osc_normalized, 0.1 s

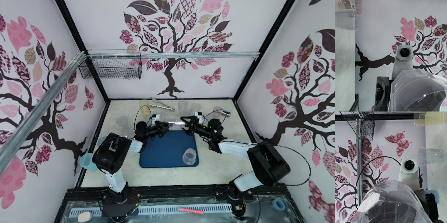R 332 -35 229, 48 88 0, -1 0 -100, 69. L 336 32 193, 34 -94 3, 2 4 100, 8. Camera -132 69 878, 64 -2 -76, -3 -100 1

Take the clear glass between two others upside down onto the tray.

[-0.002, 0.006, 0.000, 0.000, 0.000, 0.000, 0.39, -0.001, 0.005, 0.000, -0.011, -0.004, 0.001, 0.34]
